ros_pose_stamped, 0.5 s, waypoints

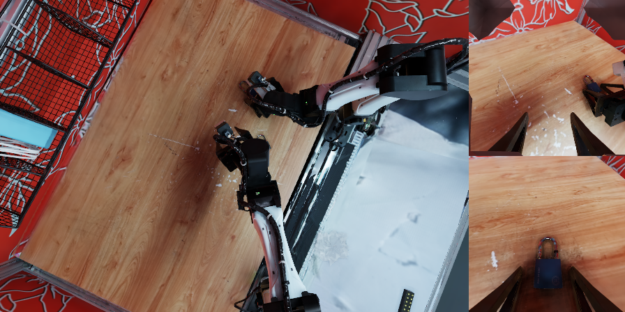R 309 -241 14, 74 -17 -65, -22 -98 1, 69. L 315 -57 117, 67 -41 -62, -49 -87 4, 64. Camera 251 39 872, 3 -7 -100, -90 -43 0
right_pose: {position: {x: 0.3086, y: -0.2412, z: 0.0136}, orientation: {x: 0.903, y: -0.097, z: 0.416, w: 0.049}}
right_gripper: {position: 0.0688}
left_pose: {position: {x: 0.3151, y: -0.0574, z: 0.1173}, orientation: {x: 0.873, y: -0.221, z: 0.416, w: 0.130}}
left_gripper: {position: 0.0636}

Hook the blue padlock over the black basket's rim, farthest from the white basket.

right_pose: {position: {x: 0.3086, y: -0.2412, z: 0.0136}, orientation: {x: 0.905, y: -0.094, z: 0.412, w: 0.050}}
right_gripper: {position: 0.0697}
left_pose: {position: {x: 0.3023, y: -0.0603, z: 0.1080}, orientation: {x: 0.872, y: -0.224, z: 0.417, w: 0.119}}
left_gripper: {position: 0.0640}
